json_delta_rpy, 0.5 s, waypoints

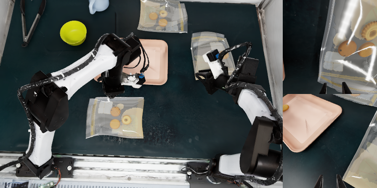R 352 -251 90, 52 61 -60, 64 -74 -19, 16. L 265 80 86, -24 15 -96, -94 -27 20, 20. Camera -23 -38 918, 33 1 -94, 3 -100 0

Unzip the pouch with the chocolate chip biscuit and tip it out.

{"right": {"position": {"x": -9.5, "y": 8.6, "z": 0.3}, "rotation": {"roll": -0.5, "pitch": -1.1, "yaw": 2.2}}, "left": {"position": {"x": -21.5, "y": 19.4, "z": 18.4}, "rotation": {"roll": -1.4, "pitch": -4.7, "yaw": 25.4}, "grip": 0.22}}
